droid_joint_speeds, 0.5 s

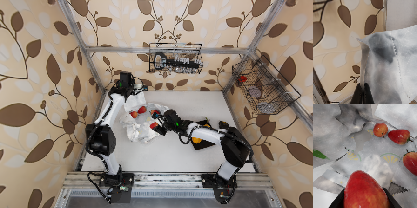R joints 48 101 65 -5 -13 -10, 298 76 125, 34 70 -63, 90 -44 -1, 48. L joints -9 103 100 -30 -6 90, 525 236 288, 84 -3 -55, -54 8 -83, 2. Camera -122 69 890, 62 0 -78, 1 -100 0

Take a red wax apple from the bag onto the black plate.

[0.00, 0.00, 0.00, 0.00, 0.00, 0.00, 0.71, 0.00, 0.00, 0.00, 0.00, 0.00, 0.00, 1.00]
